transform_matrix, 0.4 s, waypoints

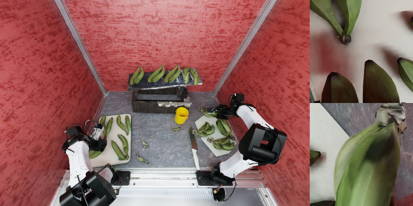R 396 -403 130, 46 15 -88, 89 -9 45, 35. L 180 407 97, 36 -2 -93, -15 -99 -4, 68. Camera -51 59 797, 63 -1 -77, 0 -100 1
right matrix: 0.010 0.890 0.456 0.396 0.985 -0.088 0.150 -0.403 0.173 0.448 -0.877 0.130; gripper: 0.035
left matrix: 0.921 -0.152 0.358 0.180 -0.155 -0.988 -0.021 0.407 0.357 -0.036 -0.933 0.097; gripper: 0.068

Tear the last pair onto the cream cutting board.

right matrix: -0.001 0.918 0.396 0.394 0.977 -0.083 0.196 -0.397 0.213 0.387 -0.897 0.096; gripper: 0.024
left matrix: 0.904 -0.163 0.395 0.173 -0.173 -0.985 -0.009 0.417 0.391 -0.061 -0.918 0.071; gripper: 0.057
